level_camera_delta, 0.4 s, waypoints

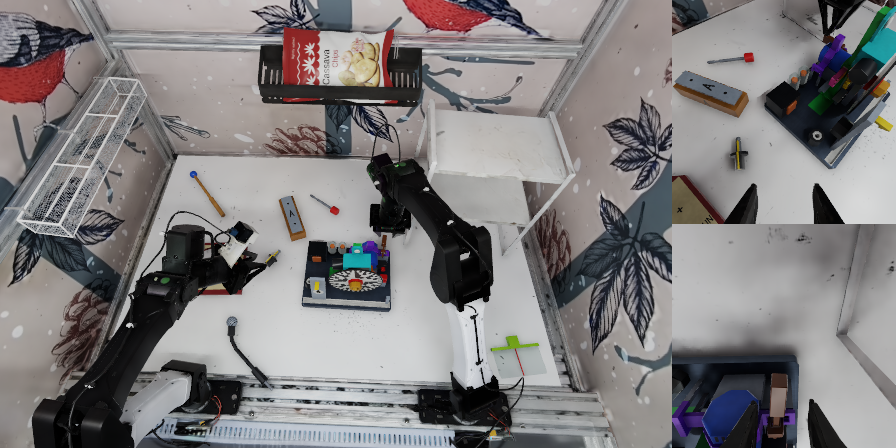R 137 842 510, 1 100 0, 100 -1 -9, 33. L -183 758 381, 65 59 48, 65 -9 -76, 35. Camera 932, 0 84 54, 100 0 0

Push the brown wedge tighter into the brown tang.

R500500500500499501501 L509502492493504493499
